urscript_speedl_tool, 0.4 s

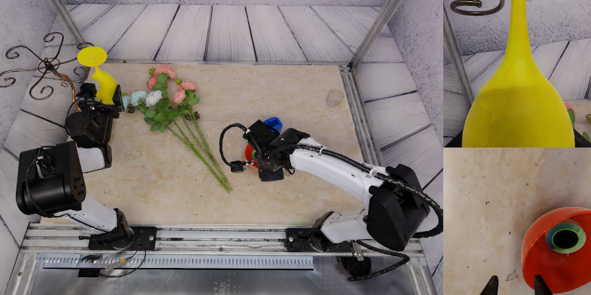R 141 762 316, -1 98 20, -9 -20 98, 34. L -368 629 537, 3 -10 99, 99 12 -2, 76. Camera 846, 0 89 46, 100 0 0

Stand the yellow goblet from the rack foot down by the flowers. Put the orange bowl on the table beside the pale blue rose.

speedl(in_tool([-0.009, -0.008, 0.046, 0.06, -0.04, 0.01]), a=5) # right
rq_move(164) # right
speedl(in_tool([0.000, 0.000, 0.000, 0.00, 0.00, 0.00]), a=5) # left
rq_move(160) # left
